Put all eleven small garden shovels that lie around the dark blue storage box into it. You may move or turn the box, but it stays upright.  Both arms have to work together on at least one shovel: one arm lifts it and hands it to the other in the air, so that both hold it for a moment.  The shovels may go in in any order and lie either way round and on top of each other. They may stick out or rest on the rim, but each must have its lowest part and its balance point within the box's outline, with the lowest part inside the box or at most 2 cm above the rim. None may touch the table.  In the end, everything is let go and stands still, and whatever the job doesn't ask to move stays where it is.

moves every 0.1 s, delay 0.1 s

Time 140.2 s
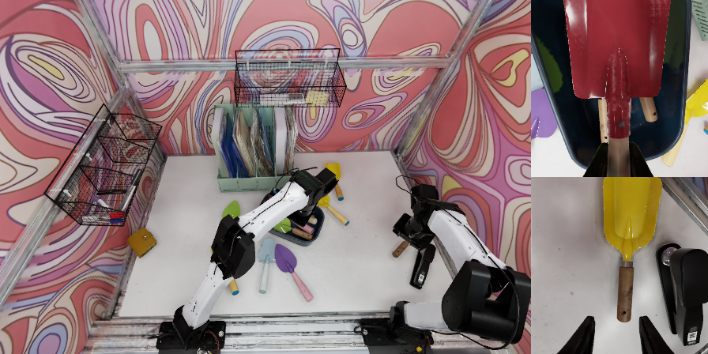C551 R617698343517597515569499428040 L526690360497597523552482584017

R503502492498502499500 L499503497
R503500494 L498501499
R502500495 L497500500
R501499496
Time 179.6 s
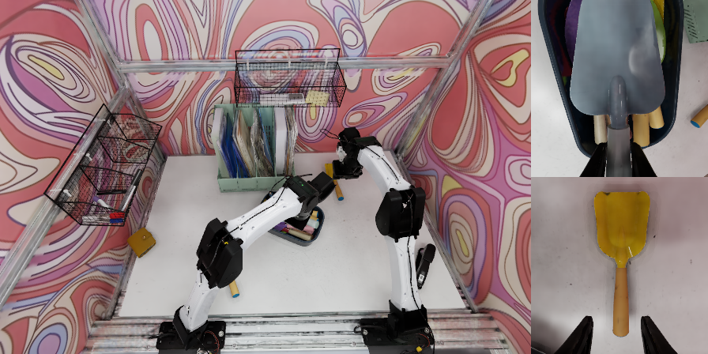C551 R573698410497597526600501506043 L525687357502595530549473583021

R502507493496500498500 L498501500
R501501496
R500496499
R499496500
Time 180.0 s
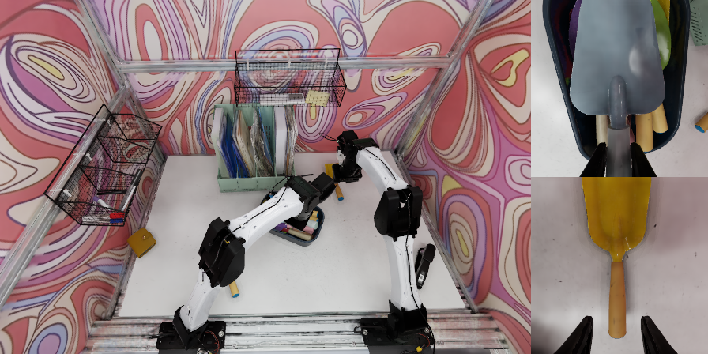C551 R574701408500598521600499505043 L524688357500596529548475584021

R499496499
R499496500
R499496500
R499495500
R499495500
R500496500
R500496500
R500495501
R499493502
R499493502
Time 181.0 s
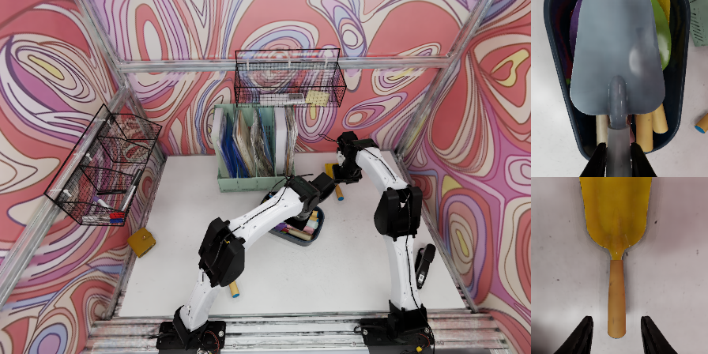C551 R575702407500598520600499505043 L524688357500596529548475584020

R500494502
R500495502
R500497502
hold
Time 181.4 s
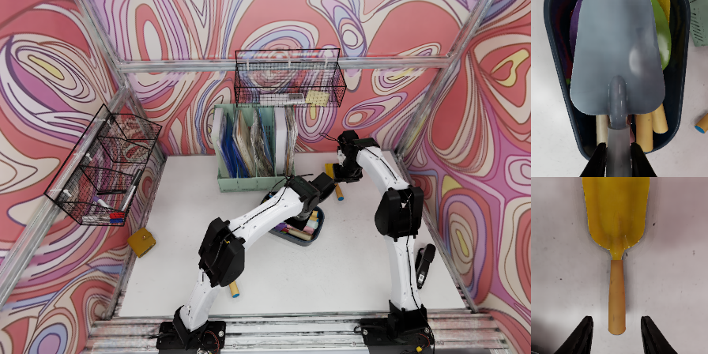C551 R575700407500598521600499505043 L524688357500596529548475584020

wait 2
R499508504 L500505500
R498515506 L500511501
R498529508 L499522501500501500490
R498545509 L498532500
R499549506 L499529500500502500490
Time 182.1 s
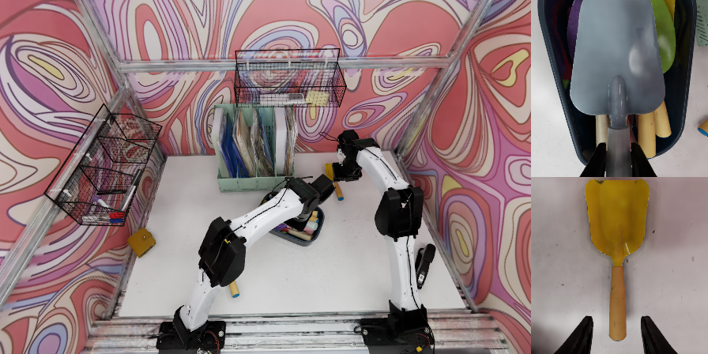C551 R574701409499597524600500505043 L523692357499596528548475584020

R499554506497499500500 L502524501
R500558505497499500500 L504522503501503498490
R500554503496499500500 L503519502501502498490
R499548501496499500500 L502516501
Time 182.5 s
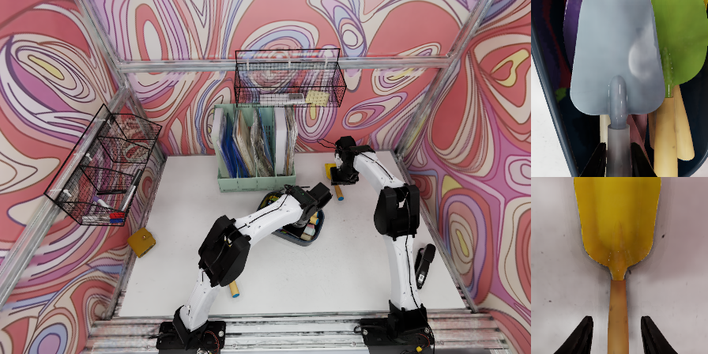C551 R574710411499597525600500505043 L523700357499596528549476584020

R499536501496499500465 L502512500500502499514
R500529500496500500465 L501509499500502499511
R500527499496500500481 L501507498500502500508
R500526499496500500489 L499508497
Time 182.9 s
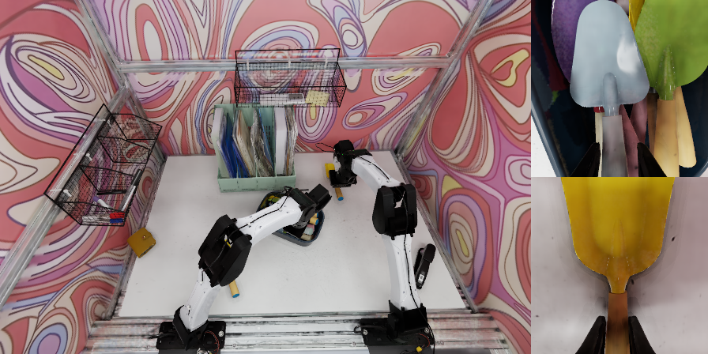C551 R574714412499597526600500505020 L524702358500596529549474584031

R500519498496500500489 L498498495
R500511498495500499489 L496490493
R500491498495500499490 L495468491
R500472497495499500490 L494448488
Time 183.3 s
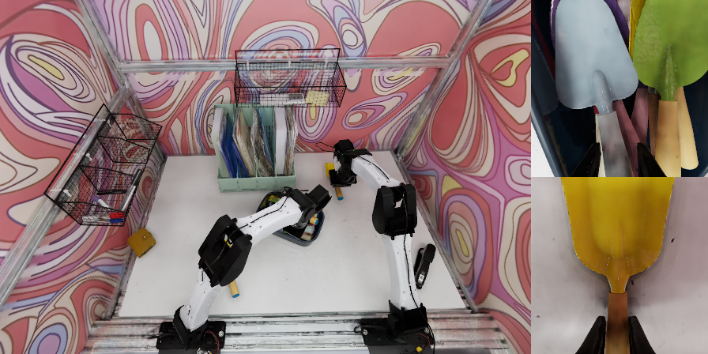C551 R574713413499597526600500505020 L523702357500596529549475584031

R499466489495498500490 L493445488500502500500
R497471480493496499490 L488453487500503500500
R497480472490494498490 L483471484498504502500
R494473469491491497490 L478486479496507505500
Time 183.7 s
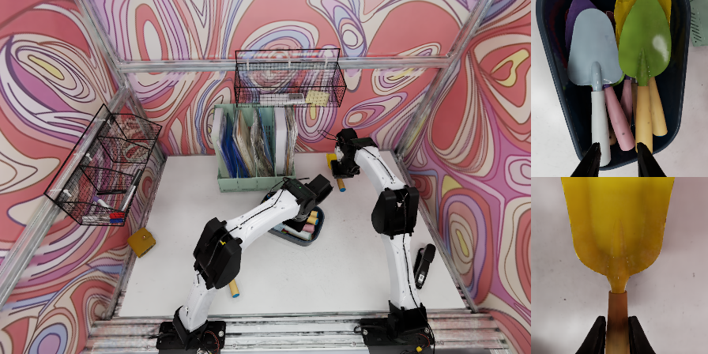C551 R574701413499596526600499506020 L522688357502595531549472583031

R489462471494488497490 L475494476496509505500
R484458470495486497490 L470497472496511505500
R486467476497488498490 L478496478497509503500
R484477472496488498490 L478494479498510501506
